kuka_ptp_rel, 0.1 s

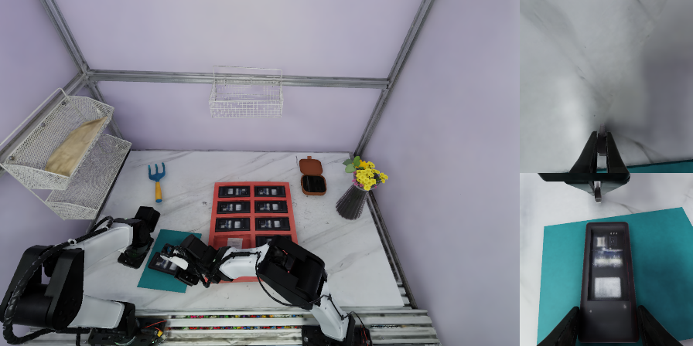R joints 67 121 72 3 -7 -8, 188 192 22, 15 68 -72, 97 -23 -1, 55. L joints -3 83 38 -44 -25 -82, 212 359 24, 4 41 -91, 98 -18 -4, 9. Camera -98 -54 862, 65 0 -76, 3 -100 3

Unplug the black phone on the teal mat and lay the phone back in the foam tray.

R: PTP_REL {A1 0.01, A2 -0.19, A3 0.13, A4 0.43, A5 -0.05, A6 0.04}
R: GRIP(40.3)
L: PTP_REL {A1 0.72, A2 -0.37, A3 0.38, A4 -0.56, A5 1.37, A6 0.98}
L: GRIP(0.0)
